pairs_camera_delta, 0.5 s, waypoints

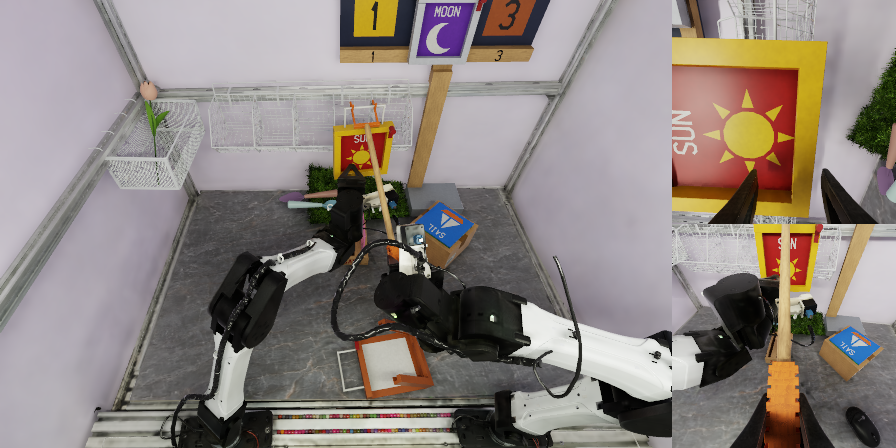R 114 69 625, -14 -46 88, 99 -12 10, 21. L 41 -125 871, 5 -79 61, 1 61 79, 49. Camera 877, 0 -63 -77

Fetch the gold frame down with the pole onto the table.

R: position x=+0 y=+0 z=+0 rotation rx=-0.1 ry=+0.1 rz=-0.2 grip=-21 | L: position x=+2 y=-6 z=+18 rotation rx=-1.8 ry=-0.4 rz=+1.2 grip=+1
